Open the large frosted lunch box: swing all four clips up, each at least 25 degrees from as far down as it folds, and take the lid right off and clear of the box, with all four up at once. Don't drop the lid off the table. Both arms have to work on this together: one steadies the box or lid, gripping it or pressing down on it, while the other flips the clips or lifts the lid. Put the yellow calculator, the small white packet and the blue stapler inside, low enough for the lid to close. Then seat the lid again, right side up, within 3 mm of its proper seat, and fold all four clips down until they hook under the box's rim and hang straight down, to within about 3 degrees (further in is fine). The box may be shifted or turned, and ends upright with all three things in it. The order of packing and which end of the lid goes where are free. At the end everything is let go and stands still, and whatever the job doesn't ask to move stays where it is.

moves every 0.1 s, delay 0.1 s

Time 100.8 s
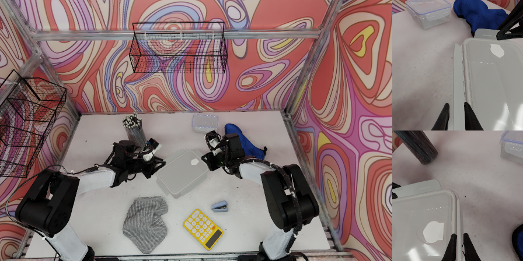C551 R506703377437562547575533558006 L464704373571554545561485423015

hold
L501500499500500499507
hold
hold
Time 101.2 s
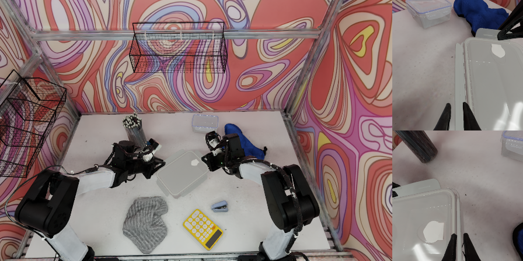C551 R506704377437562546575533558006 L464704372570554546562485423012

L501499500500500499507
hold
hold
hold
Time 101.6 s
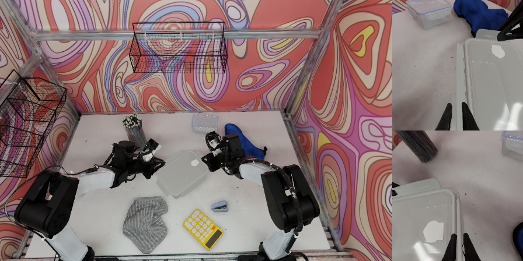C551 R506704376437562546575533558006 L464704372571554546562485423011

hold
L501501500499501500507
R500499501500501500490 L501500500499501500490
R500498501
R500498501500500500495 L499503499498500501494
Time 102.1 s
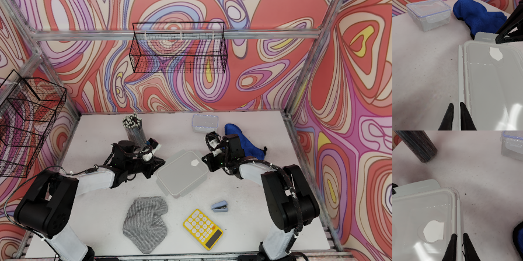C551 R506704377437562547575533557005 L465702372572552546561485422004

R500498501 L498505500
R500496500 L497503500498499502500
R500495500 L497502499498500502500
R500490499 L497497498498500502497
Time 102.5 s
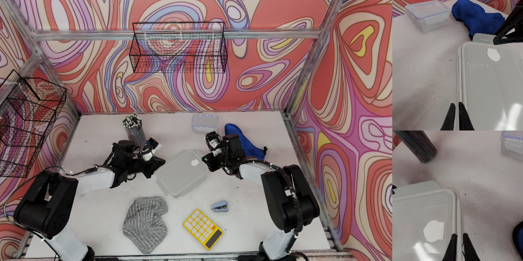C551 R506704377437562547575533557005 L465702372572552545560484422003

R500484498 L497491497498499502497
R500476498 L496483497
R499469499 L495475499
R493460502503497501496 L491467499501496501498
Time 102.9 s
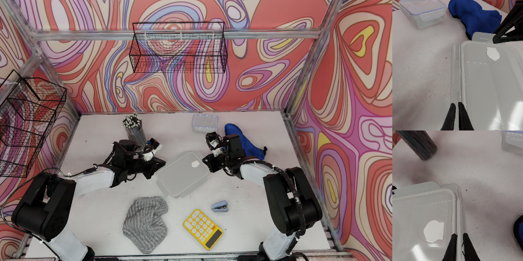C551 R507702374438565544576535556005 L466700370572555542559482422003

R489456503504495501496 L487463497502494501498
R476460501504490501496 L477468488502488501498
R467466500504486501496 L468473481501484501498
R455474498504482501496 L458482473500481500498
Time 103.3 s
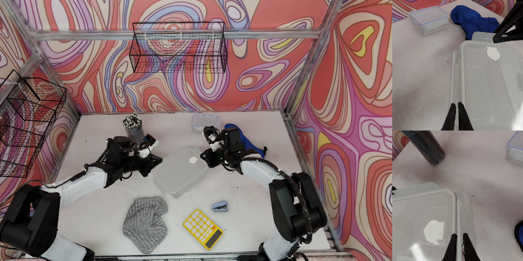C551 R502691374435564541572534561005 L461690366568554549565485426002

R448481497503480501496 L452490470499480500498
R440490498502480502496 L447499470498481500498
R436494498502481502496 L444503470498482500498
R432498498502483502496 L442506472498484500498
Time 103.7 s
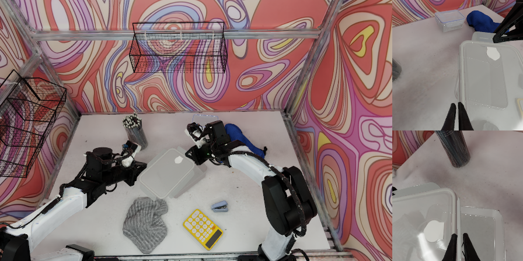C551 R484688371428563528559534574005 L445686356558554561578485439002

R430500497502485502496 L440508473499486500498
R430502497502486501496 L440510475499488500498
R430505496501487501496 L441512476499490501498
R431507495500488501496 L442513477500491502498
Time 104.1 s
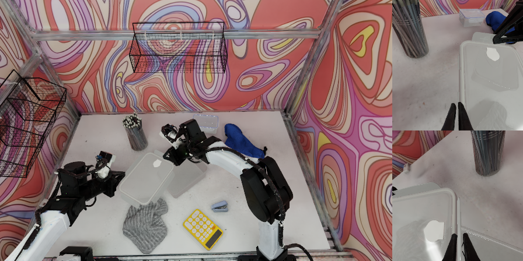C551 R461689370424563517546533583005 L425687349548553570587483453002

R432508494500488501496 L443514476500492502498
R432509493499488500496 L444515476500492502498
R432510492499488500496 L445514477501492502498
R433514492499490500496 L446517479501494503498
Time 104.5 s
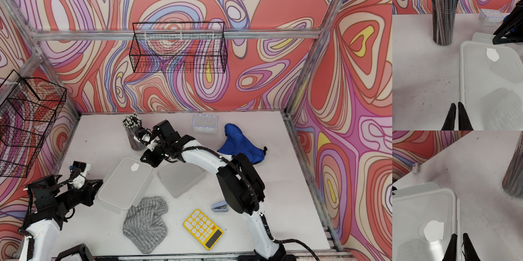C551 R438691368422562508534532588005 L405690342538552576592484465002

R436518491499492500496 L445520481502495504498
R446527493499496501496 L451529486501499504498
R454530494500500502496 L456533492502502506498
R471531497500505503496 L469534499502506507498
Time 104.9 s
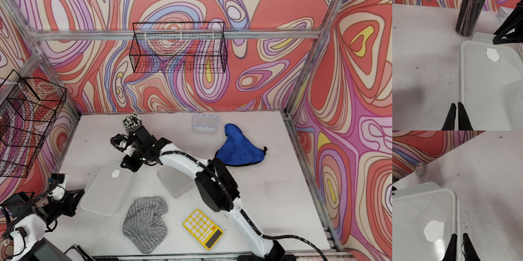C551 R421701364424564502530532590005 L390700337536552577593478472002

R480528500501507505496 L475533504503508508499
R485522503502507506496 L479526509505508509499
R486519504503506506496 L480523510505506508499
R485512509503503506496 L481516513506504508499
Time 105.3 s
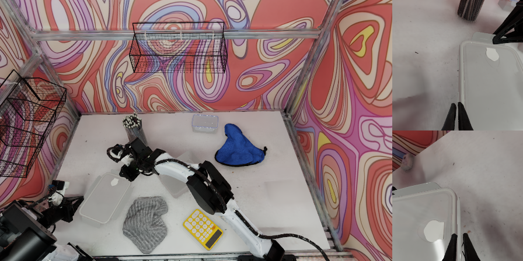C551 R419712363426566506537533587005 L386712337542553574591477465002

R484511512503501506496 L480512515505501508499
R484510514502500506496 L481510517503500507499
R485507516502500505496 L482508518503499506499
R486506515502499504496 L484507517502499505499
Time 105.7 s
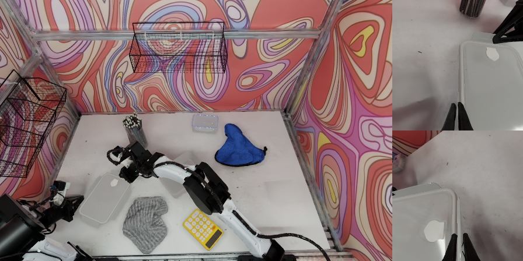C551 R416716366425565509538532587005 L383716341542552574591481462002

R487506512501499504496 L486508514501498504499
R490505509501498504496 L489506510500498503499
R492504506500498503496 L491506507
R492503503500498503496 L492505504
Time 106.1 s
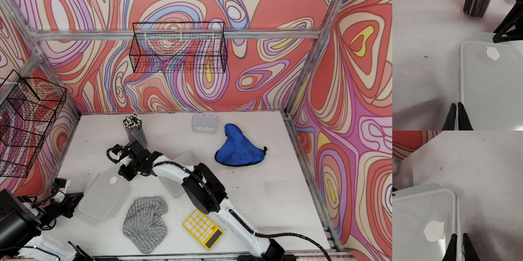C551 R415718368424564510539532587005 L381717344541552575591484461002

R492502502500498503496 L493504503
R493502501501498503514 L494504502499498500514
R494502501501498503510 L494503501498498500513
R494501501501498504517 L494502501498498500520
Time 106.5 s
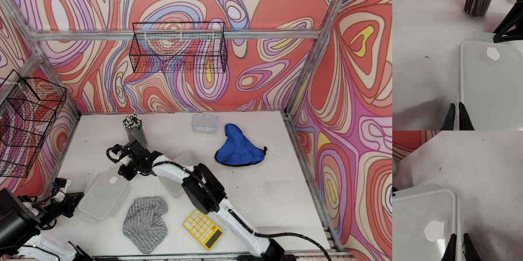C551 R414718369424565510539532586016 L381718344541552575591484461013

R494500502500498504509 L494499502499498501510
R494500501500498503506 L496499501499499500505
R496502499 L497499501
R497502499 L497499501
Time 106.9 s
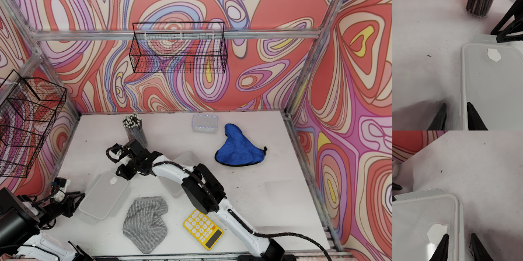C551 R413717369423563510538532587024 L380718345540553575591485462023

R498502499 L498500500
R498502498
R498502499
hold
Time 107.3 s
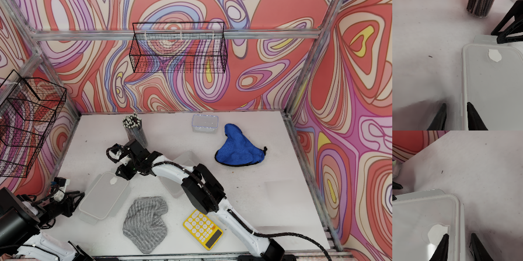C551 R413718369423563509537533587024 L380718345540553575591485462023

hold
hold
hold
hold
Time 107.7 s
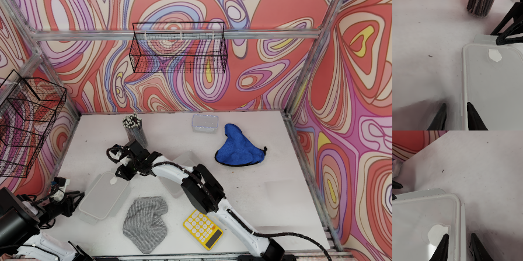C551 R413718369422562509536533587024 L380718345540553575591484462023

R502494500 L502495497499500499500
R504490499500500499500 L503490495498500498500
R507475499 L500476493
R510460499 L496462492499499500500
R516450496502502499500 L489463490497490505500
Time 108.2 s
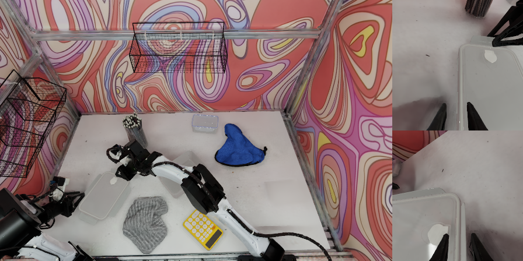C551 R414719368424564508537534587024 L379713344541554574591481463023

R519439494505504500500 L488472487493482508500
R535438480511510494506 L487487478488467509505
R547445468516517486506 L484499470485454508505
R557458457517519482515 L480507468487445505510
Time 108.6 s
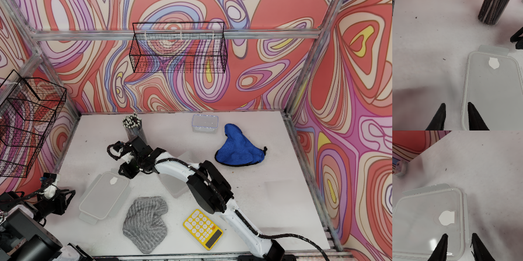C551 R424708364430569515545527585029 L377705338516563576599490487027

R555464450519518481512 L474508471491440504507
R561474451517516482518 L468509474496437501511
R569482456516516482513 L465508475500435500508
R575489460514515483519 L461504479505434501512
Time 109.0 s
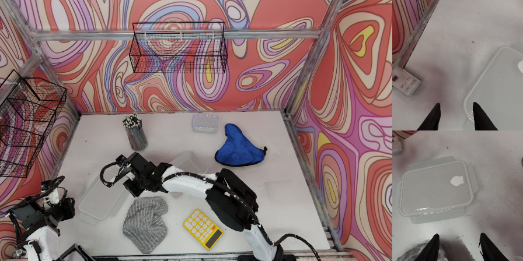C551 R439700343445577532556506583052 L374708331476570567592495538041

R578491460512513483513 L459499482508433504509
R579494459509509484518 L459496490510437510509
R580496458506507485512 L459492495511441515505
R583501459501505486517 L460491503510452517500
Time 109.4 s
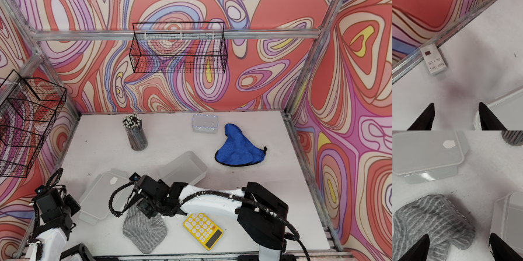C551 R460699328458581541560491580075 L369713329446571544563499578053

R585506459498504487511 L459485511511462517500
R586512460493504487512 L463481515512474514500
R587516460489504487506 L470482515512483511500
R583519464485506489500 L480485509510489509500
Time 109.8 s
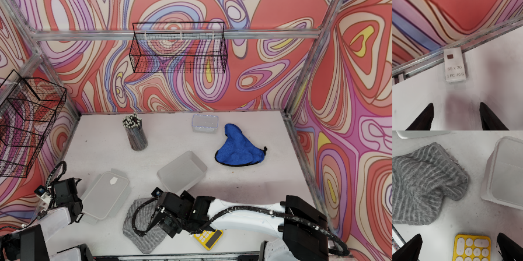C551 R483700316466587537560490579091 L361715331430566527540505592053

R580523467481508491500 L486487505508493507500
R568525475483509493500 L490486504507495506500
R558527482487510494500 L491486503506496506500
R541525487492507495500 L491487502505496505500
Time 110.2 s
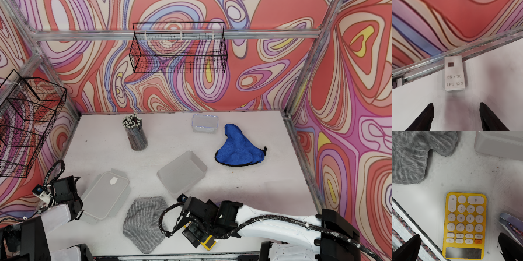C551 R502705309472593526566499575091 L360715332429565526537503593053

R530522491495505496500 L491487502505496505500
R520514495498503496500 L493489501504496505500
R514508497499502498500 L495491502503497504500
R510504498 L497494502502499502500
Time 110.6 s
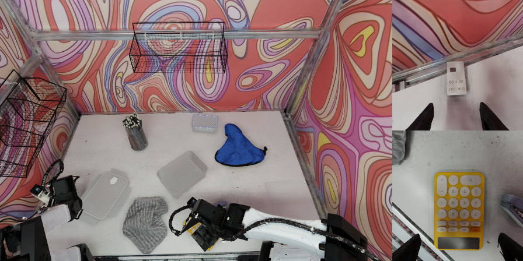C551 R507710307475594522568501573091 L358713332425561526534502594053

R510504498 L499497502
R511504498
R512504497
R511503498 L501502499
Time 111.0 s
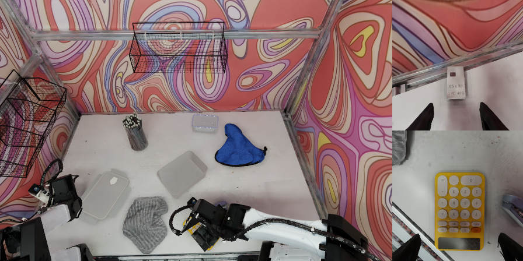C551 R507710307474594522568501573091 L357712332424560526533501594053

R508502498 L501502499
R506502499 L501502500
R504502499 L501502499
R503501500
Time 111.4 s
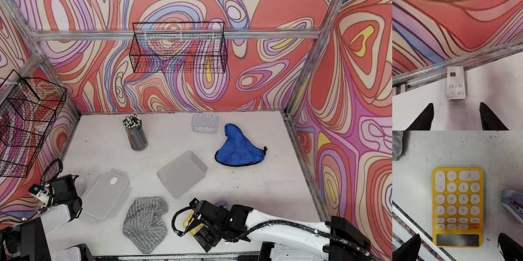C551 R509711306476595522569501573091 L357712332424560526533501594053

hold
hold
L501502500
L501501500
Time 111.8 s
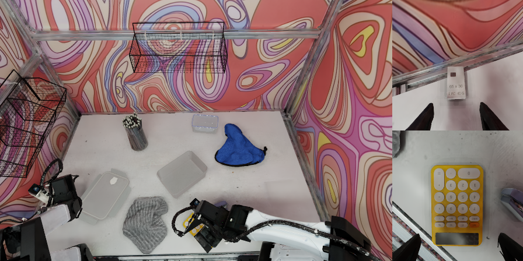C551 R509711306476595522569501572091 L357712332424560526534501594053

R497501501500499502500 L501501500
R495503501498498504500
R492506503495498507500
R488508504493497510500
R487510504492497511500
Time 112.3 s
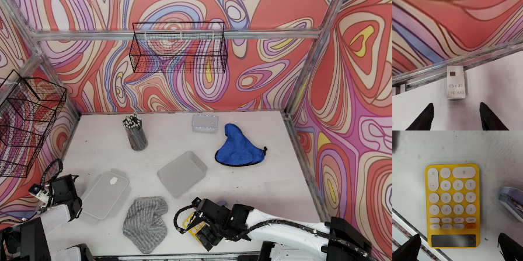C551 R510713308475595520571504570091 L358712332425560526534501594053

R487511502492496511500
R487511501494495509500
R488510500496495508500
R488509500497495506500
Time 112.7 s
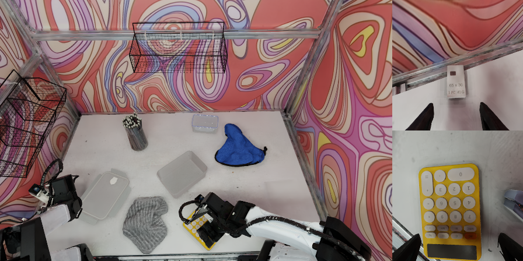C551 R510717309470594514572513568091 L358712332425560526534501594053

R490509499498496505500
R490508499499496504500
R491507498499496504500
R490504497499497503500
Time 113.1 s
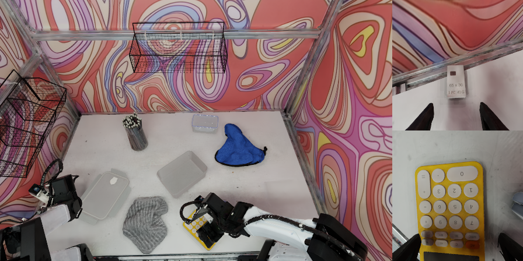C551 R510720309468594513571515568091 L358712332425560526534501594053

R489501496499497503500
R489500494499497503500
R488500493499497503500
R489500494500498503500
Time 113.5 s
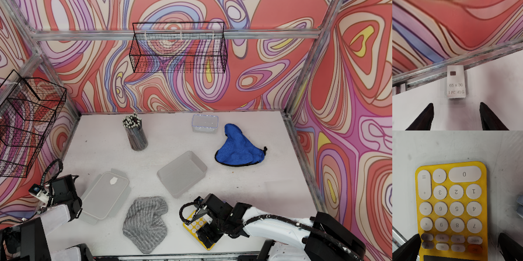C551 R509721309468594512571515569091 L358712332425560526534501594053

R491500495
R493501498502499500500
R494502500503499498500
R495503501505499496500
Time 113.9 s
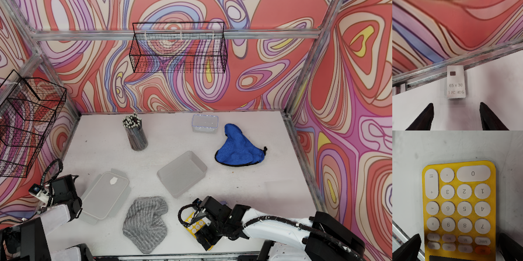C551 R508721307468594513570514570091 L358712332425560526534501594053

R495503502507500496500
R494502502508500496500
R494502503508500495500
R494502503507500495500
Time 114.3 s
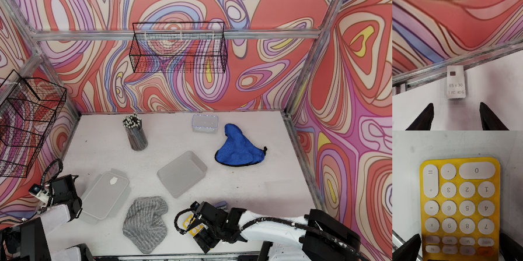C551 R508723307474595518570506571091 L358712332425560526534501594053

R493501503506500496500
R493500503504500499500
R493499502
R493499501501500501469
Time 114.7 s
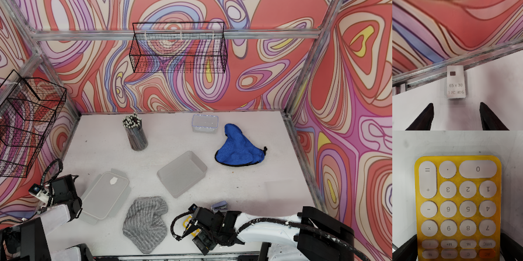C551 R508724307478595522570500572091 L358712332425560526534501594053

R494499500501499500469
R494494498500495500474
R495488497500491499474
R488476496501480500474
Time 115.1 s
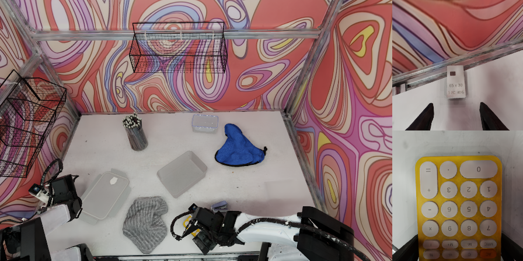C551 R508723307478595522569499572087 L358712332425560526534501594053

R480463497502470502490
R469453505504461504490
R462448511505455504490
R462451522507453501490
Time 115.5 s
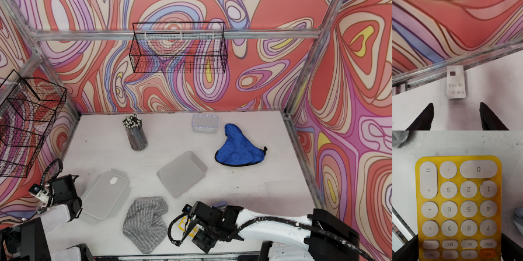C551 R503712309472594519547496588088 L358712332425560526534501594053

R463456528507452498490
R468464538507452495490
R471468545506453494490
R476473552505455492490
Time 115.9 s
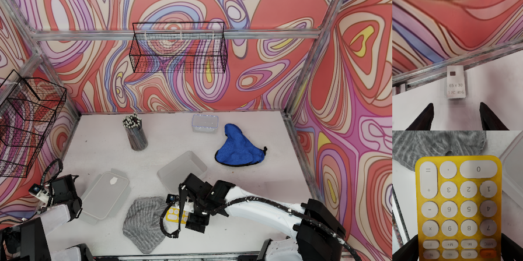C551 R493700323471594514510488599088 L358712332425560526534501594053

R480477555503456491490
R486483557500457490490
R491488558497458489490
R495494554494460490490
